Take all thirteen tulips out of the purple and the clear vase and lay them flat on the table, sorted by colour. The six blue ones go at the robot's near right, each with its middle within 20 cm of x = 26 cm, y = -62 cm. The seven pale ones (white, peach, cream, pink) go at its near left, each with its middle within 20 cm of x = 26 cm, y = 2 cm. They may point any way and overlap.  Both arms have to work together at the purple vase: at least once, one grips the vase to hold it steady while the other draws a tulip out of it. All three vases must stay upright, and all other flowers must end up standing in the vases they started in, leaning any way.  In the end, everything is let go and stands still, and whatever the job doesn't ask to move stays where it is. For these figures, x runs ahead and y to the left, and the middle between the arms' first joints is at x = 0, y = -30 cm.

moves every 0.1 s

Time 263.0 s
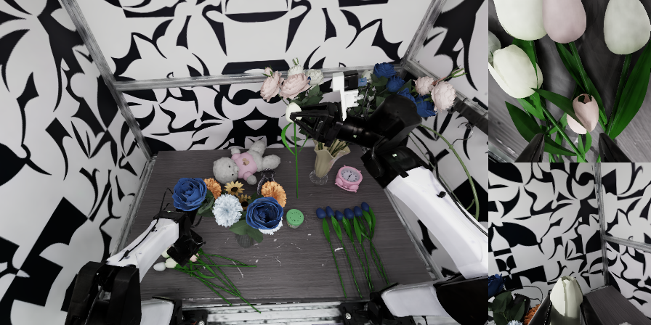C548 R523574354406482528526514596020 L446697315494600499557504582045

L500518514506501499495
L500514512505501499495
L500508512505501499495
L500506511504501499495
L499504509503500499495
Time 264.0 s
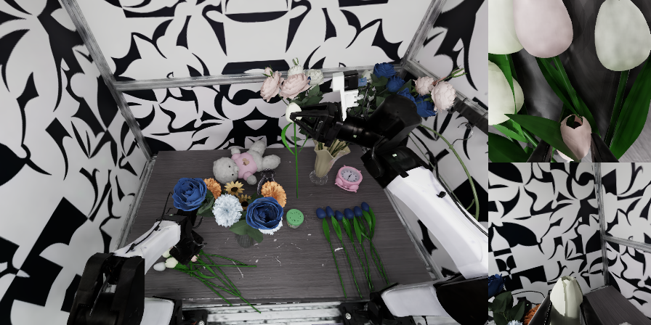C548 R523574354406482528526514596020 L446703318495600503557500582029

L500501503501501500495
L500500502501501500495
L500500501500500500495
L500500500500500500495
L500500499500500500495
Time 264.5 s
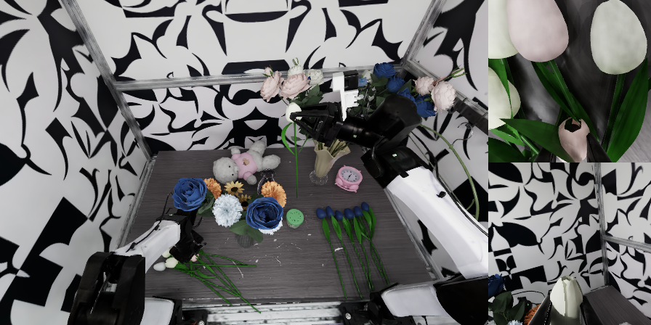C548 R523574354406482528526514596020 L446703319496600504557499582022

L500500500500500500495
L500499500500500500495
L500500500500500500495
L498489501500500500508
L497478502
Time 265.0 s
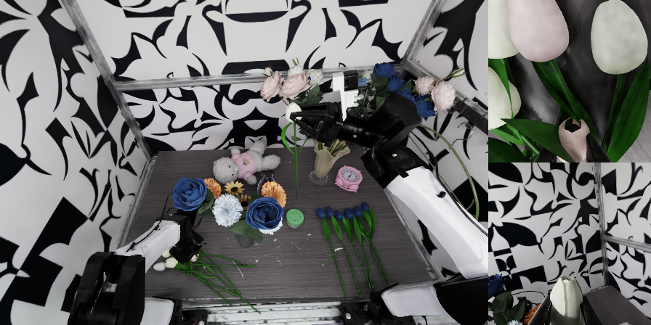C548 R523574354406482528526514596020 L446703318496600504558500582021

L491470508
L486465515
L477474521
L471484523
L468493524498502500500
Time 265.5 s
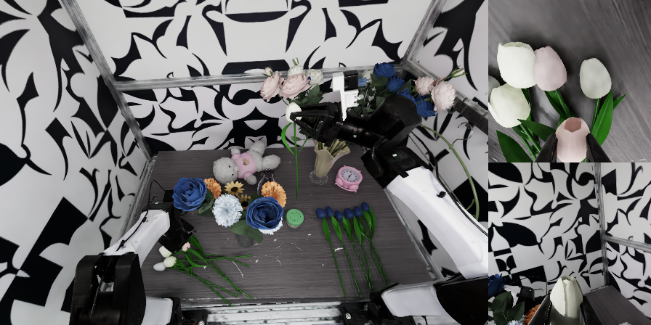C548 R523574354406482528526514596020 L437695326495600505555499584021

L468496527498503500500
L468495530500504500500
L468494532501504500500
L479494523501504500500
L481498521501504500500
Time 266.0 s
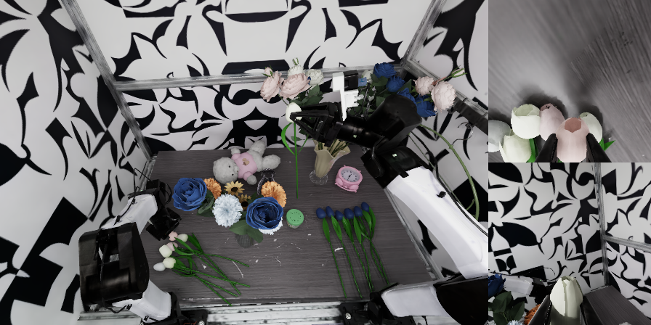C548 R523574354406482528526514596020 L424695335495600503555500583021

L483500519501504500500
L483501519
L487505516
L492508514
L494509512
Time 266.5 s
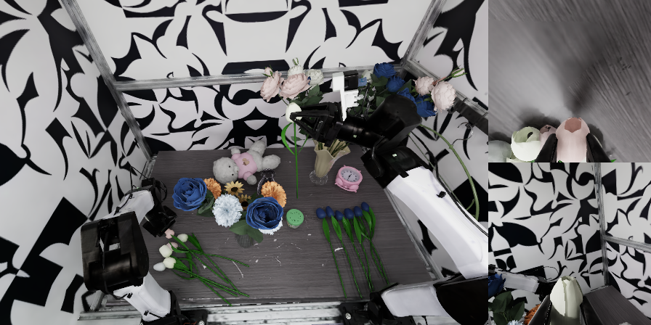C548 R523574354406482528526514596020 L420698338496600502557501582021

L495507511
L496507508
L497507507
L498509505
L498511503
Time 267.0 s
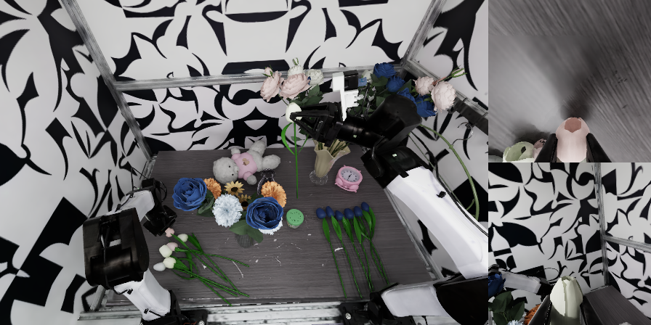C548 R523574354406482528526514596020 L419701341495600504558500582021

L498512502
L498509502
L498507502500500500521
L498505502500500500521
L498504501500499500513
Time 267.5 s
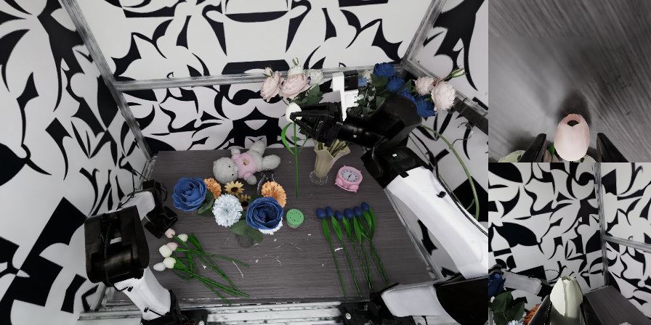C548 R523574354406482528526514596020 L418703341496600504558499582041

L499503501
L499502501
L499502500
hold
hold
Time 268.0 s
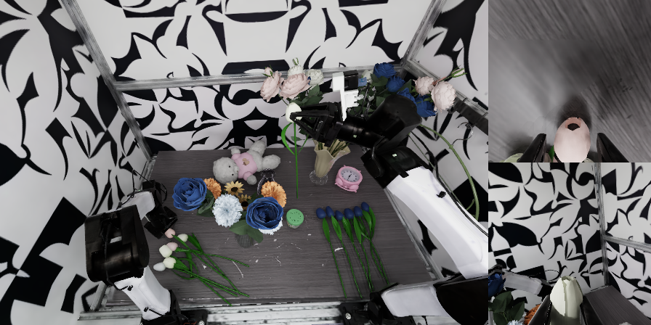C548 R523574354406482528526514596020 L418703341496600504558499582041

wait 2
R499508490502503497500 L500485499500501501500
R498516481504506495500 L500470500501501502500
R499516479504507495500 L499467500
R499512471507507496500 L497454504506502505500
R500511469509508496500 L495447504508504508500
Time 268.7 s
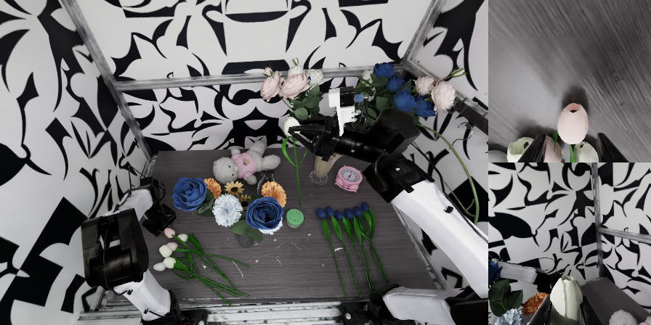C548 R522582349407487534532512594020 L418697341495600505558499582041

R499518468509509495500 L494442501508505511500
R500513475508508495500 L494450501507505510500
R500515476507508495500 L494455501508507512500
R501518474507508496500 L494459500509508513500
R499525469506508495500 L493457500510509515500
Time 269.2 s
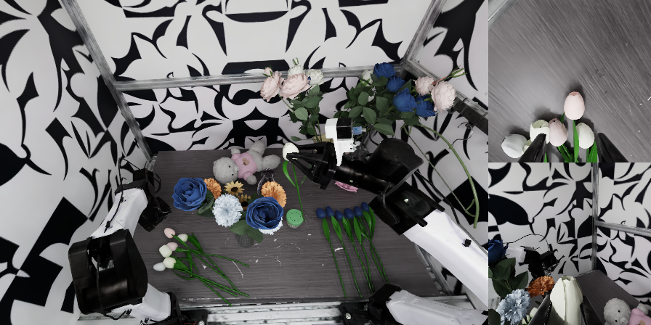C548 R521590338409490539539505592020 L416683341486598513561498579041

R500524466506507496500 L492457501512509516500
R502520467507507498500 L492461500512509516500
R503521470506506498500 L492466500512509516500
R502521471505505499500 L491468500513509516500
R501520471505504500500 L491466502514509517500
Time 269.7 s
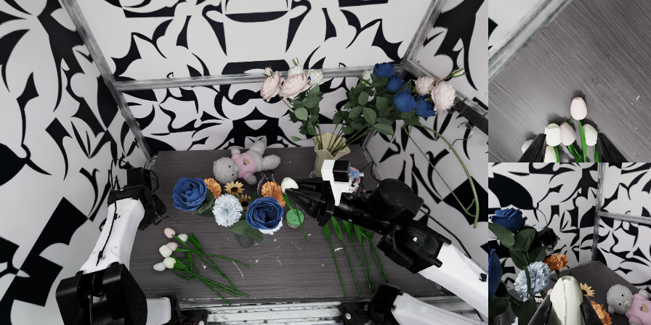C548 R520604322409494542542499591020 L413671339472592529569498573041

R500520470505504501500 L491464504515509517500
R498518471506504502500 L491463505517508517500
R496515472507505502500 L491462506517508516500
R495511474507506503500 L491463506517508516500
R490509477509507503500 L491461506518508516500
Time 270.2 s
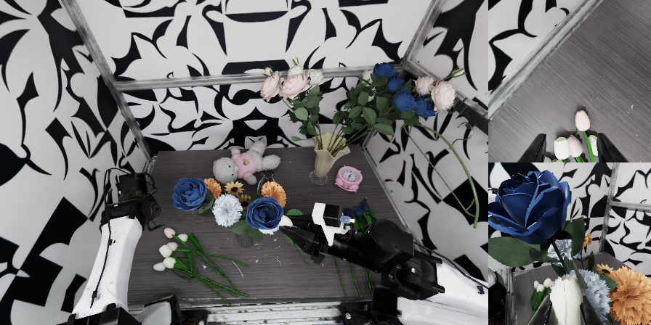C548 R516617308408497540540495591020 L411662338463582544575498567041

R487507480510508503500 L491460505518508516500
R485505482510509504500 L491459505518507515500
R480502486510509503500 L490457506519507515500
R475502489510510502500 L489458505520506515500
R474499491509510502500 L490458504520506514500
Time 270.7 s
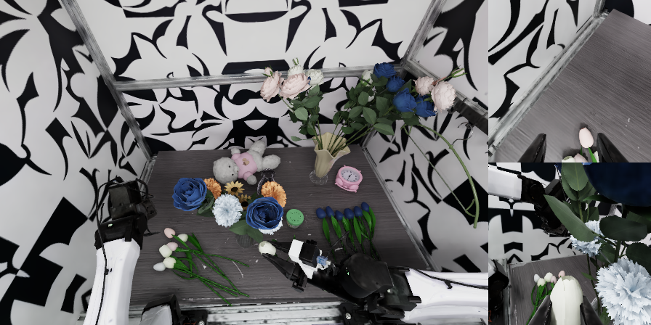C548 R504628296410499543542481589020 L408652337456565561581499559041

R471497494506509500500 L492456504521507514500
R470494497503508499500 L494454505521508513500
R468488498501507499500 L495454505521509513500
R464486499498506498500 L496453505522509513500
R462490500495505496500 L497453505522509513500
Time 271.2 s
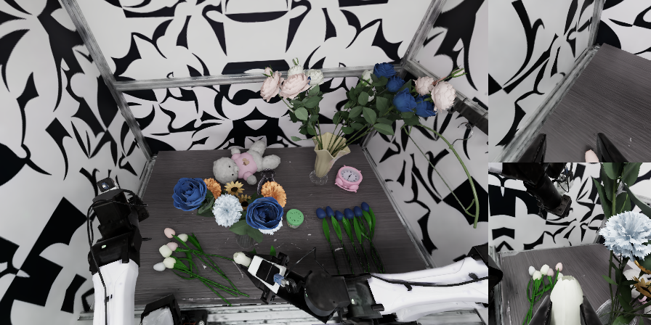C548 R490634294414508550546473584020 L405643336452547574584499555041

R462497502493505493500 L498452505522509513500
R462505503490504491500 L499454505521509512500
R462511503489503489500 L500457504520509511500
R463513504488503489500 L502460504518508510500
R464517507488503490500 L504466504514507509500
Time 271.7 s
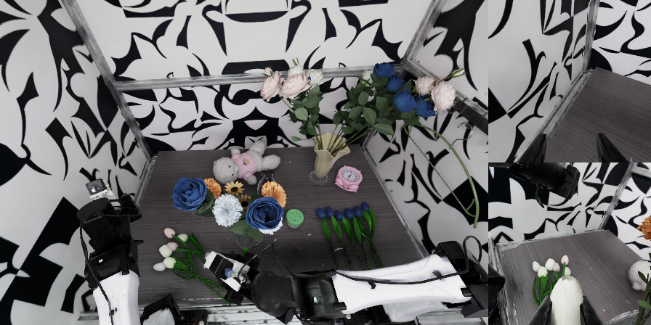C548 R473637295419526553547474584020 L402635336453531583587498550041

R465520509487503490500 L506470504511506507500
R466522511488502491500 L505475503509504506500
R467523512488501493500 L504478502508503505500
R469524512488501495500 L503478501508502505500
R469524513489501496500 L503479501508502505500
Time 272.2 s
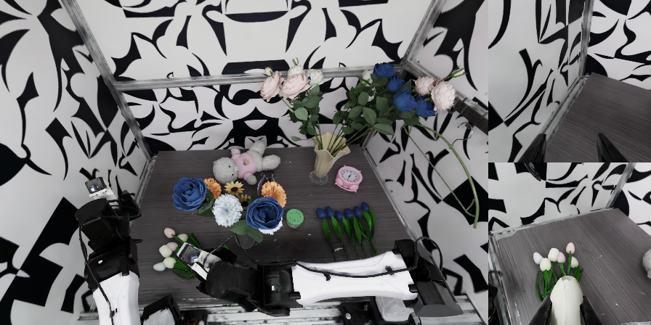C548 R460648301426542553548478585020 L403632337455527585588498547041

R469524514490501498500 L502481501507502505500
R469525515490500500500 L502487501505501503500
R471525516491500501500 L501494501
R471524517491500501500
R470523517491500502500
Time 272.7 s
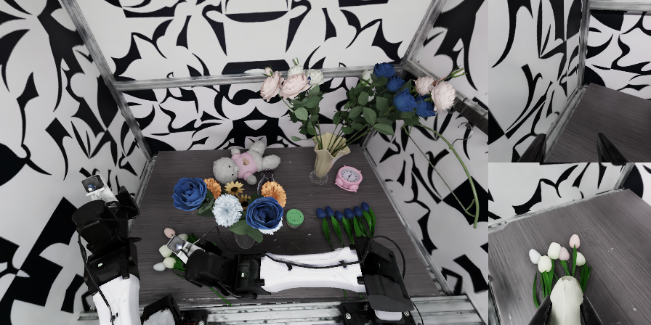C548 R450662308431551551550483585020 L403628337455520587589499546041

R470522516491500502500
R472525517491500501500
R473528517491500501500
R474529517490501501500
R477532518490501500500
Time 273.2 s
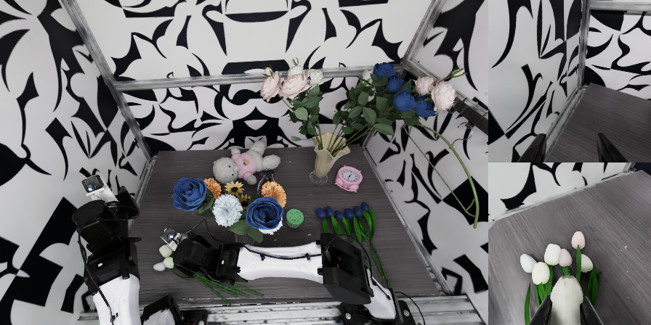C548 R441675316434558548552489585020 L403628337455520587589499546041

R478532518490501499500
R481533517491501499500
R482535516492501499500
R483536513492500499500
R483534511493500499500
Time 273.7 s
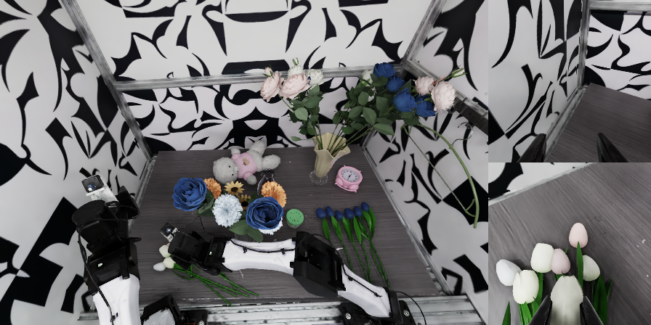C548 R436688323438564545554493584020 L403628337455520587589499546041

R487525508494500500500
R489520506496500501500
R489516504497499502500
R488513504498499503500
R489513504498499503500
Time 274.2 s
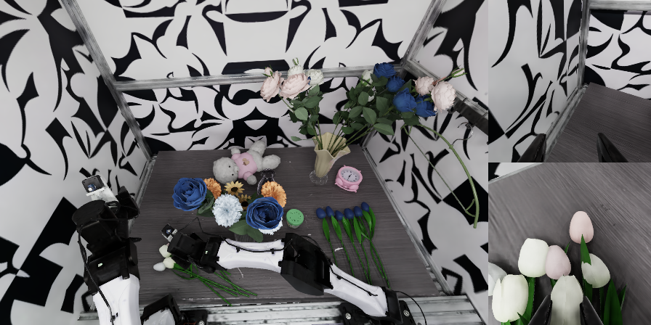C548 R433698325440567543554495584020 L403628337455520587589499546041

R490510504498500503500
R489507505498500504500
R488504504499500504500
R489504504499500504500
R490506504499499504500
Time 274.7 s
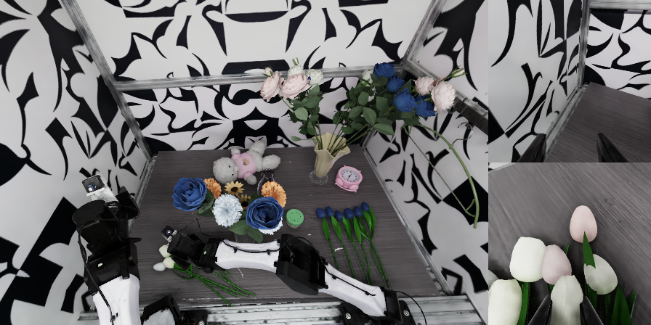C548 R432703326440568543554495584020 L403628337455521587589499546041

R491505503499499504500
R492504503499499504523
R493504502499499503523
R494503502499500503513
R494501502499500503500
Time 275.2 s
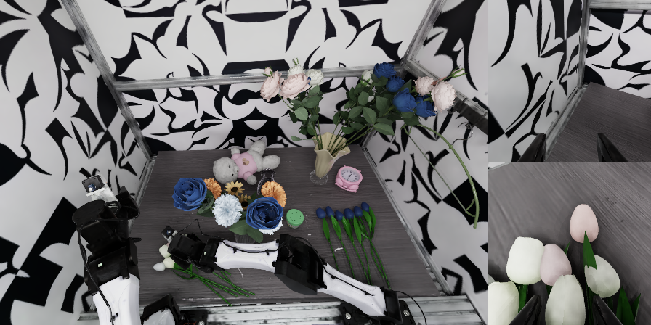C548 R431704326440568543554495584042 L403628337455521587589499546041

R493500502499499503500
R494500501499499503500
R496499501
R498498500
R499498500
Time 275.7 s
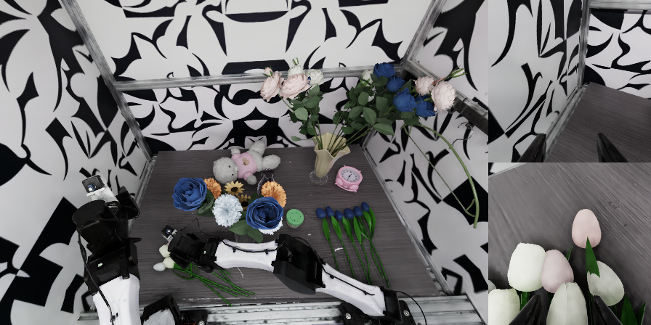C548 R430704327438567542554497584042 L403628337455521587589499546041

R499500499
R500500500
hold
R503486498
R505471496
R513461491
R520450485500499499500
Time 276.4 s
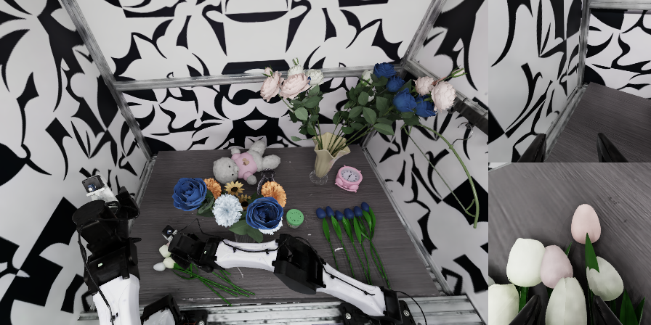C548 R432704326440568541554497584042 L403628337455521587589499546041

R528446479500497500500
R532447475500495501500
R535458471500494501500
R533467467500493501500
R532471465500492501500
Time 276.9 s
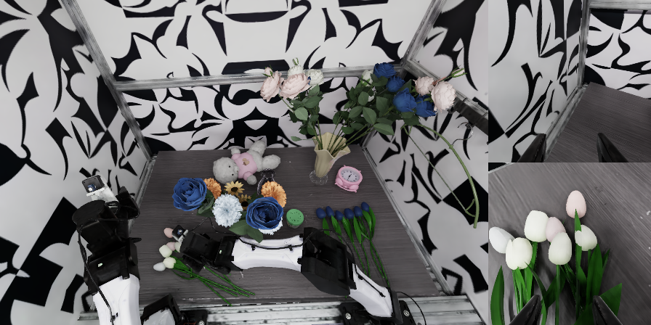C548 R446693319441571537551497586042 L403628337455521587589499546041

R531471466500491501500
R532468467501491501500
R532466468501491502500
R533468467500491501500
R533472466500490501500
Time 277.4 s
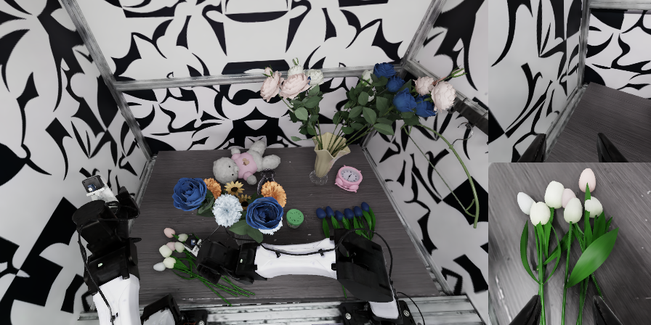C548 R460687308439573531544499590042 L403628337455521587589499546041

R534476465499490500500
R536480464499489498500
R537482463498488497500
R539484462498487496500
R541488461497486494500
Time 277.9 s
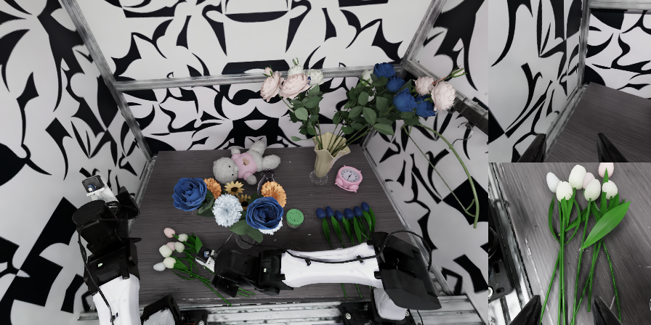C548 R472681296437575521533501594042 L403628337455521587589499546041

R541490461497485493500
R541493460497484493500
R543495459496484492500
R544496459496484492500
R544496459496484492500
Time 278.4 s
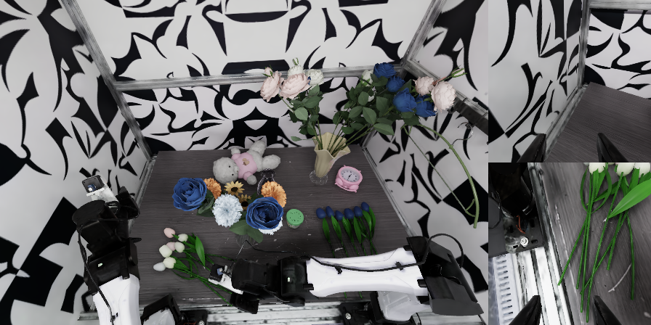C548 R484678283440579508518504598042 L403628337455521587589499546041

R545496459495485491500
R546497459494486489500
R547498459492488487500
R548499459490490484500
R546500462487495481500
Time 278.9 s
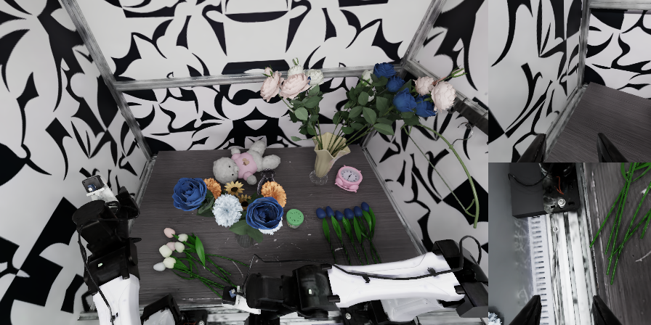C548 R497677269449586493505512599042 L403628337455521587589499546041

R543497465485501478500
R536493470483505478500
R533494472483508477500
R534500473483509474500
R536502473483510473500
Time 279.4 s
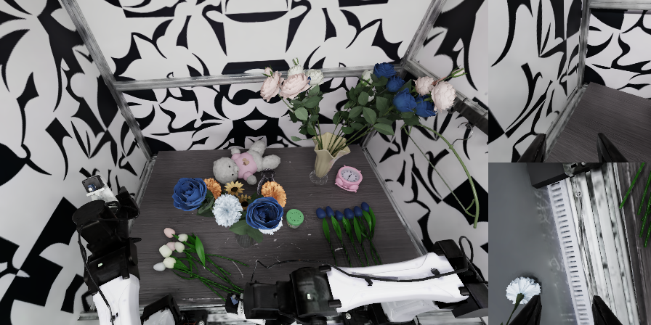C548 R503674261465592481515526595042 L403628337455521587589499546041

R536500473482510473500
R536497473482510473500
R535496472482510473500
R535495472482510473500
R535494471482510473500
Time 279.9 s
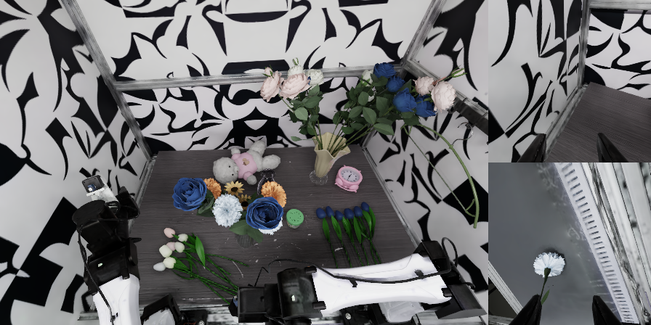C548 R510673253486593465537537585042 L403628337455521587589499546041

R535493472482510474500
R533492473483509475500
R531491475485508477500
R528491478487506479500
R525492483490504484500
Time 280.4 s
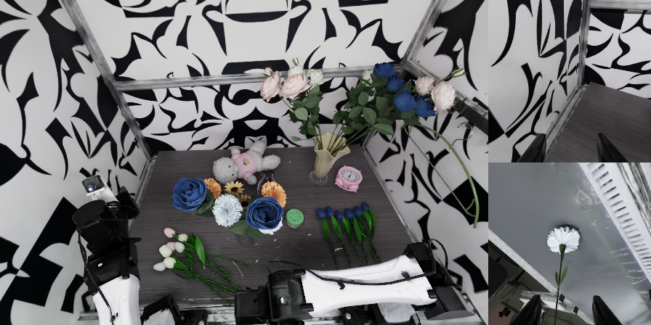C548 R516672245502586449557540571042 L403628337455521587589499546041

R523492485491503486500
R522492486492503487500
R522493486492503487500
R523494486492502486500
R523494486492502485500
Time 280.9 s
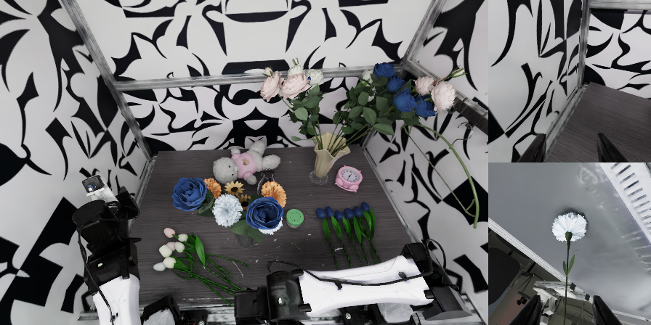C548 R518671241507581442564541565042 L403628337455521587589499546041

R522495488493501487500
R520495490495500489500
R519495492496500492500
R518496493497499493500
R518496494498499493500
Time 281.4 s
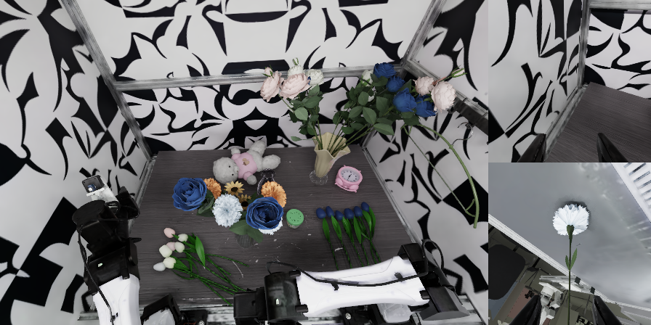C548 R519670240509579439568540562042 L403628337455521587589499546041

R518497494498498493500
R516497496499499494500
R513498498499499495500
R508498499
R504497500
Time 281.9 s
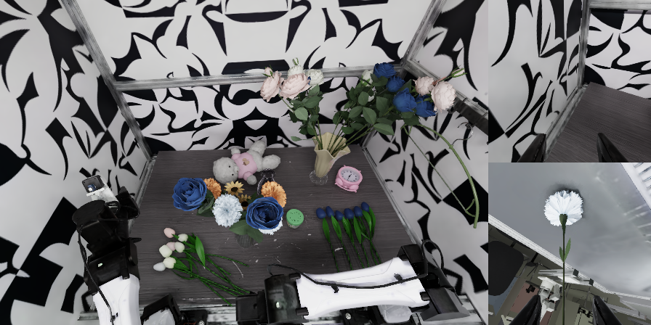C548 R524670239515577438570536562042 L403628337455521587589499546041

R502498500
hold
hold
R499498500
hold
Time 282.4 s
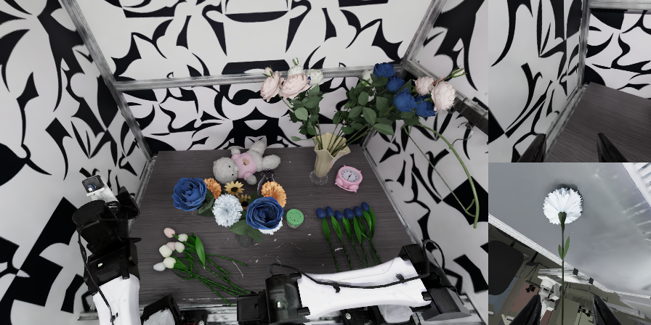C548 R524670239515577438570536562042 L403628337455521587589499546041

hold
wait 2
R497510491501495501500
R496521482501491501500
R494531475502488500500
R491540474502487498500
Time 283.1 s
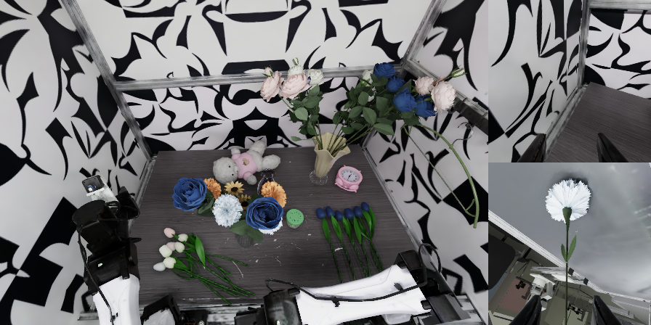C548 R525671233519577439564538568042 L403628337455521587589499546041

R492543477503490498495
R493541479503492500495
R497537481502495501492
R500537482502498500492
R500533487503501499492
